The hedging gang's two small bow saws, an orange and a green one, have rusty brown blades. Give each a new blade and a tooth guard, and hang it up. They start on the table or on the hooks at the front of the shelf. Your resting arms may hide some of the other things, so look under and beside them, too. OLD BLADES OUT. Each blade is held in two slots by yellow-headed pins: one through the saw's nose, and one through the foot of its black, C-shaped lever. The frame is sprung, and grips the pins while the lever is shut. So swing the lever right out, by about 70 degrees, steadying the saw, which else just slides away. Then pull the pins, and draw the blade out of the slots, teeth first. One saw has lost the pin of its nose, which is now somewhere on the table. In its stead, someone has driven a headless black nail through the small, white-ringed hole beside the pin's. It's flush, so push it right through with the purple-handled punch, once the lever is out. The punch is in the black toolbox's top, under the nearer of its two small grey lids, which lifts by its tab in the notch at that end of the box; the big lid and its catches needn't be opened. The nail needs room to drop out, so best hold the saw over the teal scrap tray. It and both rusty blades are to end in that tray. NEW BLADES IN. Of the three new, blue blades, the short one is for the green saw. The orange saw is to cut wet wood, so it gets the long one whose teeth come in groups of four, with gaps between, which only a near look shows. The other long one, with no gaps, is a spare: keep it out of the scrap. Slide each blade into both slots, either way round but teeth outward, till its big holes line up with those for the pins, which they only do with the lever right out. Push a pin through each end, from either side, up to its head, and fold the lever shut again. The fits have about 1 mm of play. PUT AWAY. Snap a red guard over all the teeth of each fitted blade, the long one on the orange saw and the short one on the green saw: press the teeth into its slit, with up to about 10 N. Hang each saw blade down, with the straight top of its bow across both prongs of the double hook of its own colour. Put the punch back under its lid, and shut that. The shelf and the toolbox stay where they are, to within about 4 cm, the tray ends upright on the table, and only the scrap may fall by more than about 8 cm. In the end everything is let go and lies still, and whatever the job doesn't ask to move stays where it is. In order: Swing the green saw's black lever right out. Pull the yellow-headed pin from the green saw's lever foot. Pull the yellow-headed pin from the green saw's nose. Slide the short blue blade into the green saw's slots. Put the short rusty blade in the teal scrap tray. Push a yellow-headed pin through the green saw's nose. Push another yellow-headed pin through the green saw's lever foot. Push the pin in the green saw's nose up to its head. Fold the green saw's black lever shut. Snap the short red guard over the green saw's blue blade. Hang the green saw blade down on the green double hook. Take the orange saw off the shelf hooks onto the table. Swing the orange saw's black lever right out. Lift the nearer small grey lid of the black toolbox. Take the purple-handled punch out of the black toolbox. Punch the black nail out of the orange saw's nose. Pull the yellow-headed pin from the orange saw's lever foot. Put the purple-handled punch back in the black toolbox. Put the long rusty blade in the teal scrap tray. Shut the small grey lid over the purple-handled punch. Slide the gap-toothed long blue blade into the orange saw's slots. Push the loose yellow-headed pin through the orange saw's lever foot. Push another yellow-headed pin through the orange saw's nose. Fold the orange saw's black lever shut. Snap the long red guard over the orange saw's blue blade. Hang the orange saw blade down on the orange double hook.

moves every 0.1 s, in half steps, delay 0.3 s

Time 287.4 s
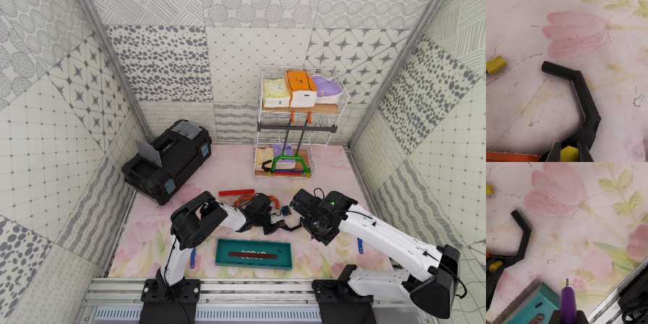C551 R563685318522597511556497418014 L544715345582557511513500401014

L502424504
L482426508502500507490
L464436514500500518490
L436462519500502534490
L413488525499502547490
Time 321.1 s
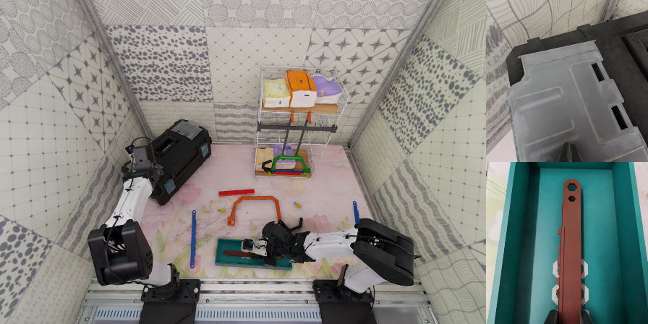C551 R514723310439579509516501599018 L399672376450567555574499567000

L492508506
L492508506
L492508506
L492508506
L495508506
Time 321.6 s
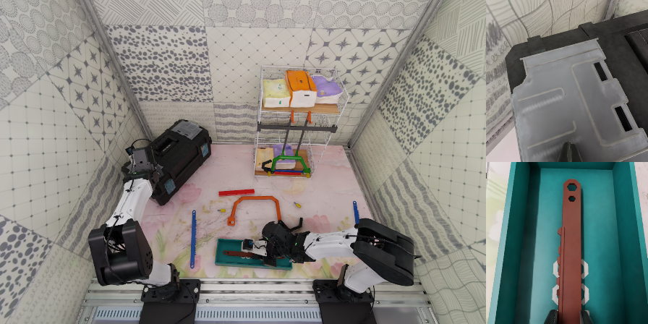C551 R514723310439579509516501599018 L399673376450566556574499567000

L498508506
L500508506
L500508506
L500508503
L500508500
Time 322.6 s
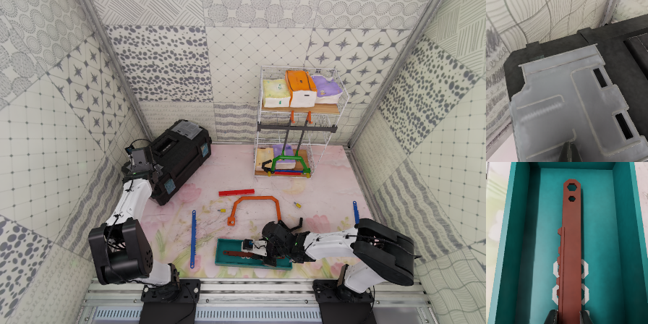C551 R514723310439579509515501599018 L398673377450565557575499566000

L501506496
L501506496
L501506496
L501506496
L501506496
L501506496
L501506496
L501506496
R498500499500500500516 L513486485
R497500497500500500516 L525466471
R498500499500500500514 L543450456496502499540
L555436442496504499540
L554430446498504499525
R502480501 L555434455500506497500
R502460501 L556444459497508495500
R502452501 L553454466498510496500
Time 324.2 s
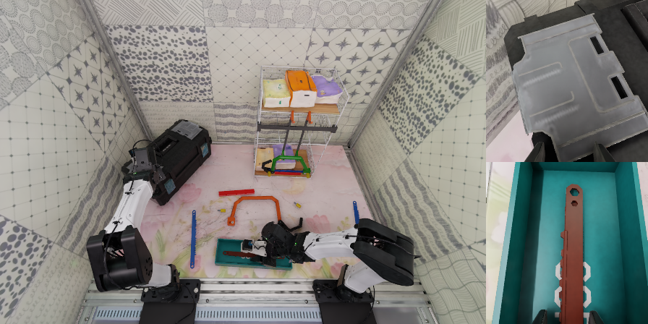C551 R513723310439579509515501599033 L404673370454572551577503564040

R502438501 L557466465495512493500
R507442498 L564472465494514492500
R511452496 L560468473498514490500
R511470496 L560478473496514489500
R512488495 L560488470495516488500
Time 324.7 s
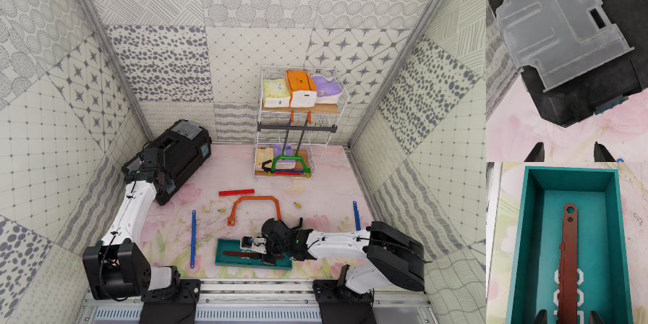C551 R512716310438578509515500599033 L415672360462582542582509557040

R510498495 L552488479499514489500
R507496498 L552500479498516487500
R503494500 L551516478495516488500
R502492501 L547520479495514488500
R500490500 L548530481493516486500
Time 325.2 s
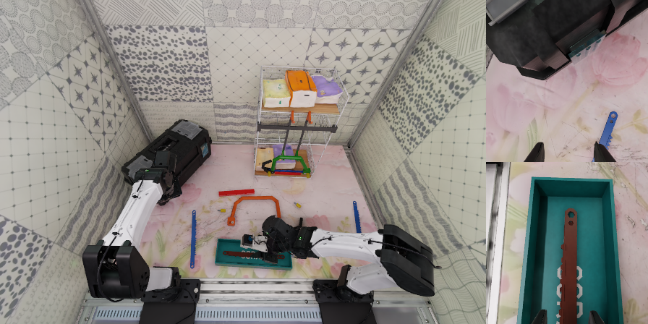C551 R513712310439579508515501599033 L425676353472591531588512545040

R500492500 L546538484492518485500
R500496500 L542540488492518488500
L546546489490520487500
L549548489490522487500
L545544494493520486500
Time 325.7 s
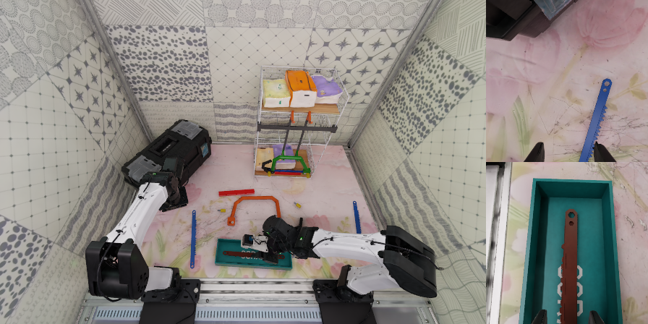C551 R514711310439579509515501599033 L432685346482596519593510536040

L545544497493520486500
L543538502496520486500
L541536504499518486500
L536528507502516489500
L528524513508512491500
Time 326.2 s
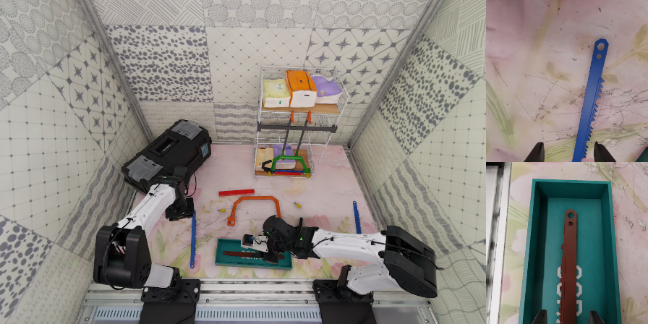C551 R514710310439579509515500599033 L439697340491600503597508525040

L521520521511510494500
L516518524512508495500
L516514527514508496500
L515512526515506495500
L515510526517506496500
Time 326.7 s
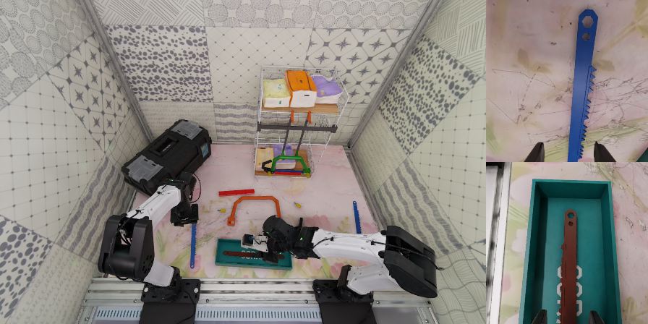C551 R514710310439579509515500599033 L443705337495600495598506518040

L513510525515506497500
L513508527515506497500
L512504526515506497500
L511498528515504497500
L511494528515504497500
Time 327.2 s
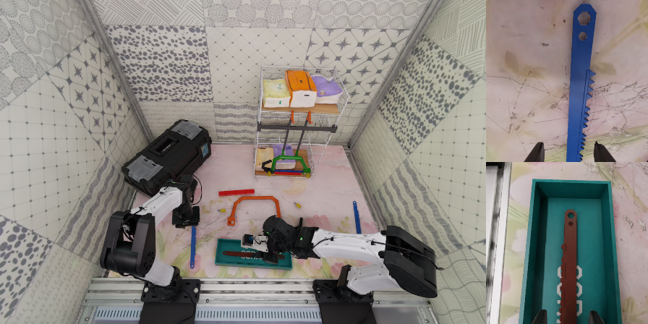C551 R514710310439579509515500599033 L443708337496600494598505517040

L509492526515504497500
L509492526515504497500
L509492526515504497500
L509492523513504498500
L507492516510502498500
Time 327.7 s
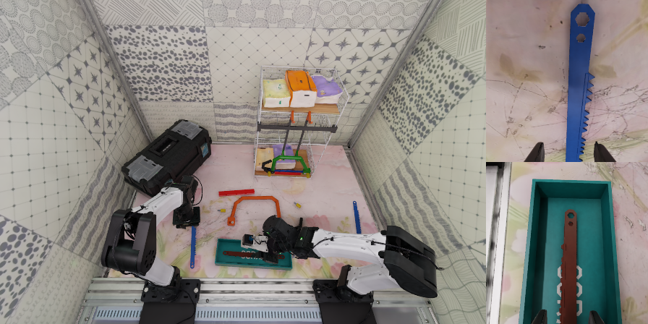C551 R514710310439579509515500599033 L444710337496600494599505517040

L504492511507502498500
L502492507
L500494503
hold
hold
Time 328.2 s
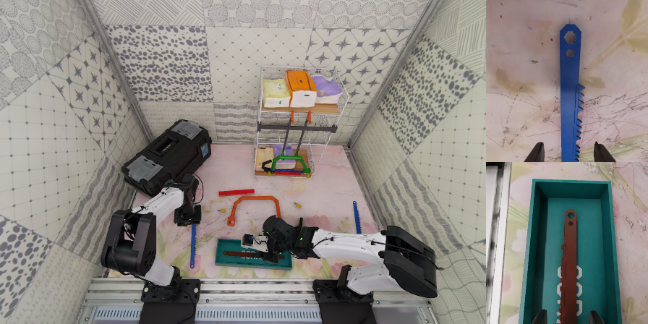C551 R514710310439579509515500599033 L445709340497600499599503515040

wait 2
L500512500
L501524498
L501538498
L501544496499502502500
L501542498
L503538500
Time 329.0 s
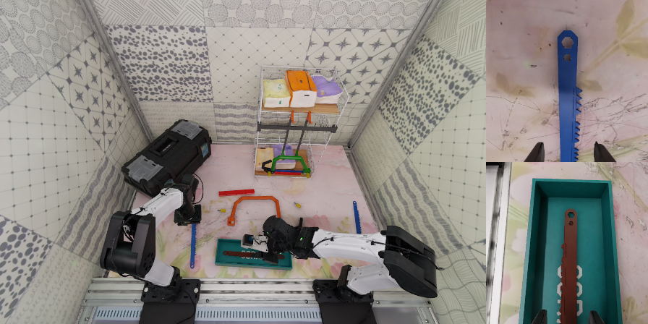C551 R514711310439579509515500599033 L445710341498600502599502515040

L502532501
L502530501
L501530498
L500530497
L500530494
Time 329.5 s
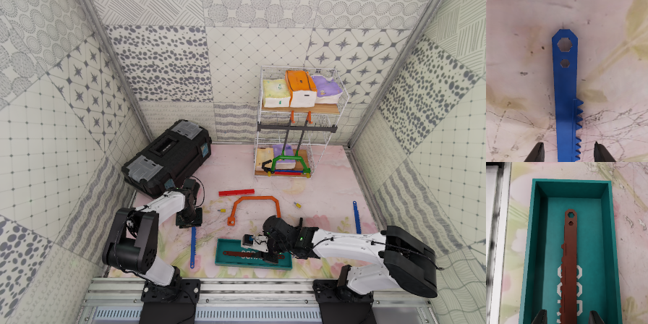C551 R514711310439579509515500599033 L445715340498600502599502514040

L500524494
L500518494
L500514494
L498514493
L497514492493498502500
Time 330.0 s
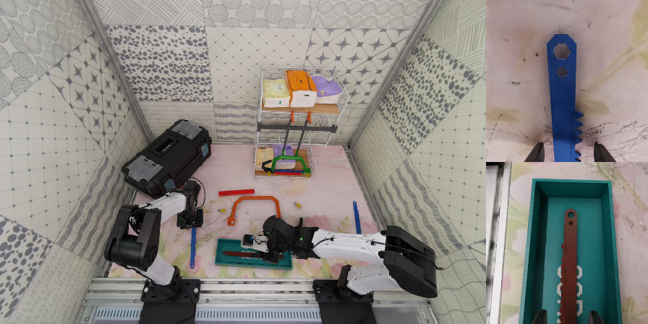C551 R514711310439579509515500599033 L446718341498600503599502514040

L497514492493498502500
L498512493
L498506496
L500504497
L498504496
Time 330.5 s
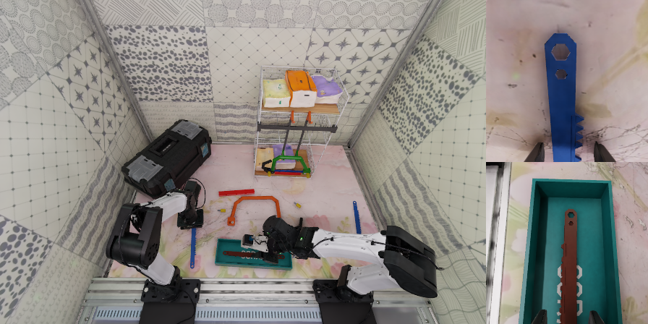C551 R514711310439579509515500599033 L446719341498600501599502514040

R521498521502506504505 L500504497500500500460
R543496539502514507505 L500504497500500500460
R561492555504518511500 L498504496497500500481
R563480565507518516500 L498504496497500500481
R558478561508516518500 L500504497497500500481
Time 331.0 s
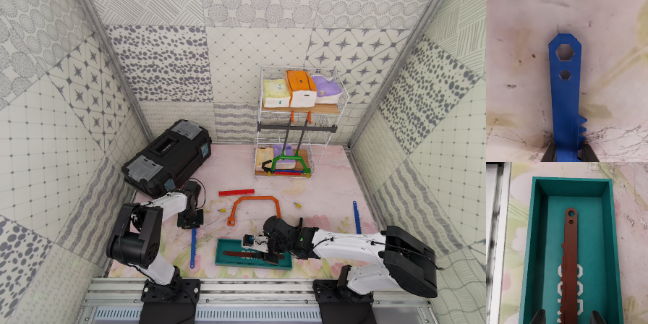C551 R515711310439579510517501599036 L446719341498600501599502513021

R539482541507508514500 L498504496
R538482538507506514500 L498504496
R544482543505508515500 L498504496
R558484552505512515500 L498504496
R541484541507508514500 L498504496
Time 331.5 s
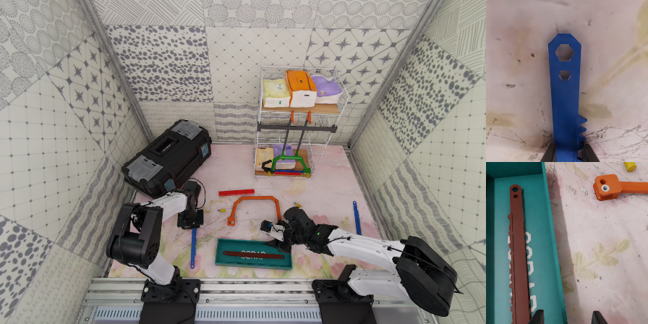C551 R528711322437575522532500595037 L446719340498600501599502513021

R538484535507504514500 L498504496
R544484541507506514500 L498504496
R556482551508510515500 L498504496
R541482538508506512500 L498504496
R538482535510504513500 L498494496
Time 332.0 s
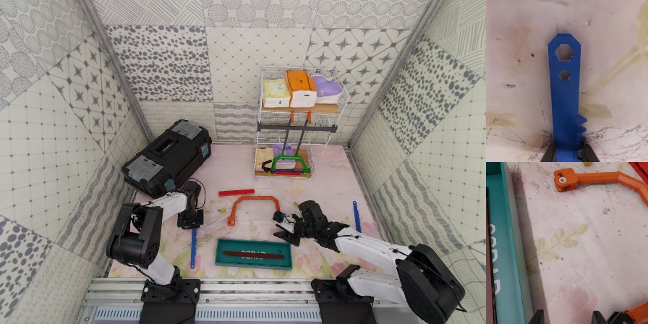C551 R538710331436570530543500590037 L446719340498600501599502513021

R544484538508506515500 L498482496
R558486550507510516500 L498472496
R542490537505506512500 L498472496
R538488535507504514500 L504458501
R542480544510506513500 L510446503503504500490
